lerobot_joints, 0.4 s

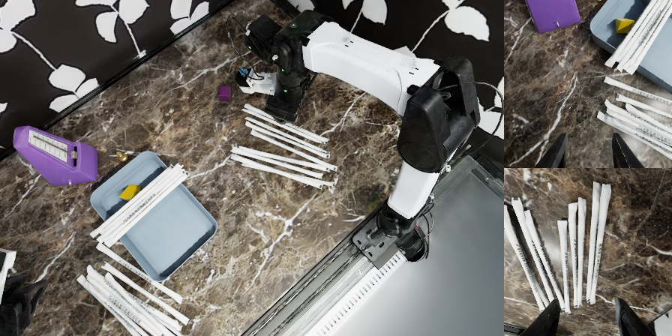R joints 5 108 89 -71 0 -22, 351 -275 107, -2 0 -100, 45 -89 -1, 58. L joints 20 102 83 -58 32 67, 384 345 141, 34 -45 -82, -78 -62 1, 43. Camera 138 13 781, 22 -20 -96, -65 -76 0
{"right_j1.pos": 5.0, "right_j2.pos": 107.7, "right_j3.pos": 89.0, "right_j4.pos": -71.5, "right_j5.pos": 0.2, "right_j6.pos": -22.3, "right_grip.pos": 63, "left_j1.pos": 20.4, "left_j2.pos": 102.4, "left_j3.pos": 83.1, "left_j4.pos": -57.9, "left_j5.pos": 31.5, "left_j6.pos": 66.8, "left_grip.pos": 47}

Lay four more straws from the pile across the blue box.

{"right_j1.pos": 4.6, "right_j2.pos": 107.7, "right_j3.pos": 76.4, "right_j4.pos": -59.3, "right_j5.pos": 0.3, "right_j6.pos": -21.1, "right_grip.pos": 63, "left_j1.pos": 20.4, "left_j2.pos": 102.4, "left_j3.pos": 83.1, "left_j4.pos": -57.9, "left_j5.pos": 31.5, "left_j6.pos": 66.8, "left_grip.pos": 47}
